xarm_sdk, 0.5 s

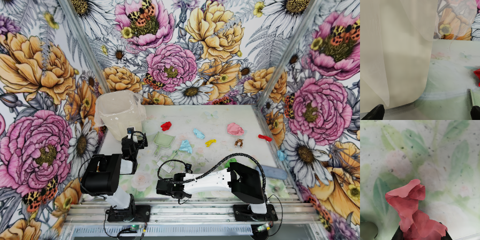R 120 38 41, 37 -11 -92, -30 -95 -1, 33. L 395 319 114, 96 6 -27, 6 -100 2, 94. Camera -128 56 880, 64 0 -77, 0 -100 -1
right.set_servo_cartesian([119.6, 38.0, 41.1, -179.2, -22.7, -17.9])
right.set_gripper_position(298)
left.set_servo_cartesian([394.7, 319.0, 113.5, 175.2, -74.3, 8.3])
left.set_gripper_position(850)

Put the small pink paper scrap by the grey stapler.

right.set_servo_cartesian([121.4, 34.5, 17.8, -179.8, -24.6, -17.3])
right.set_gripper_position(0)
left.set_servo_cartesian([394.8, 319.0, 113.7, 175.2, -74.3, 8.3])
